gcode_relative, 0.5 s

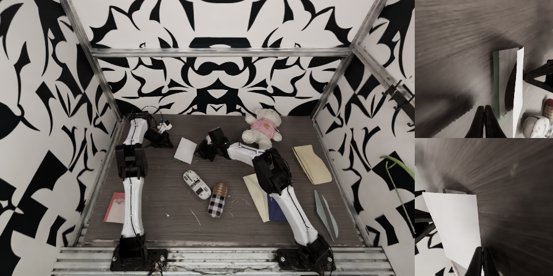R 482 113 11, 26 71 -65, -23 -61 -76, 0. L 515 246 24, 1 -64 -77, -28 -74 61, 0. Camera -123 66 904, 62 -1 -78, 0 -100 1

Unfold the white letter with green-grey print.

T1 G91 G1 X0.0 Y-0.2 Z1.1
T2 G91 G1 X-10.8 Y-47.8 Z-2.2 A3.7 B4.5 C0.9 S0.0
